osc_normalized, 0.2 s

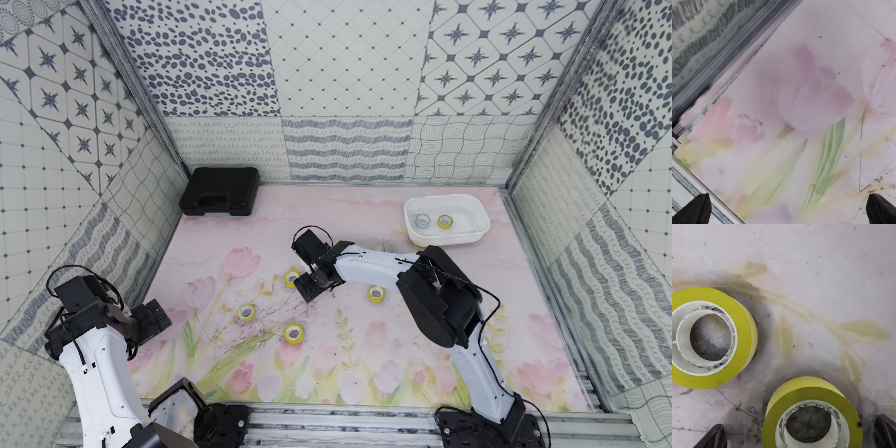R 341 78 18, 31 25 -92, 65 -76 1, 78. L 146 443 132, 30 28 -91, 69 -73 0, 93. Camera -91 -11 805, 63 4 -77, 3 -100 -3

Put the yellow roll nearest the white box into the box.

[0.003, -0.002, 0.000, 0.000, 0.000, 0.000, -0.69, 0.000, 0.000, 0.000, 0.000, 0.000, 0.000, -1.00]
